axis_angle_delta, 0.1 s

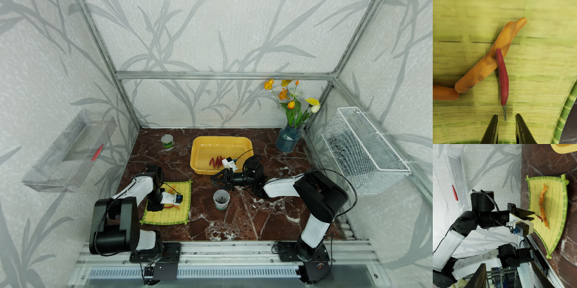R 251 65 166, 0 99 -13, -2 -13 -99, 43. L 186 325 32, -4 5 -100, -100 -7 4, 17. Camera -128 59 868, 64 -1 -76, 0 -100 0

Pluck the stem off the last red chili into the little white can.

right gripper: 4.4
left position: 0.2 0.2 -1.1; rotation: -0.84 0.32 0.43 0.2; gripper: 1.8
